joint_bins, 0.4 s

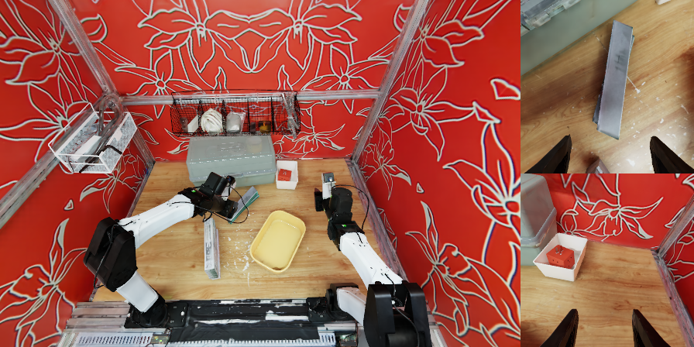R joints 1 63 31 11 3 -7, 367 -307 196, 94 -4 -35, 1 -99 13, 49. L joints -34 96 70 -32 -4 -4, 355 79 127, 47 -22 -85, -48 -88 -4, 72. Camera -134 -63 859, 67 0 -74, -3 -100 -3

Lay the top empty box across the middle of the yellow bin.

128 128 128 128 128 128 137 133 137 130 135 138 140 200
